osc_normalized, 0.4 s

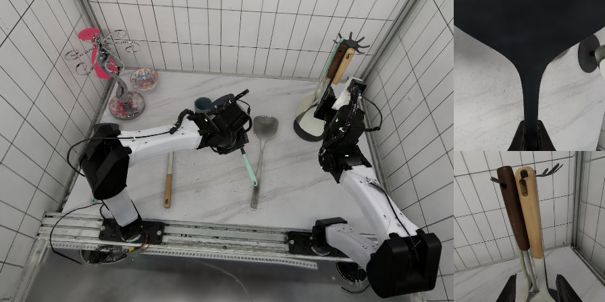R 364 -293 312, 98 -18 -2, -18 -97 -15, 37. L 285 -24 138, 44 -37 -82, 22 -84 50, 10. Camera -190 8 867, 51 1 -86, 6 -100 3

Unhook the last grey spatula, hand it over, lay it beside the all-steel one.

[0.062, -0.041, -0.005, -0.114, 0.013, 0.004, 0.21, -0.152, -0.042, -0.169, 0.299, 0.241, -0.260, 1.00]
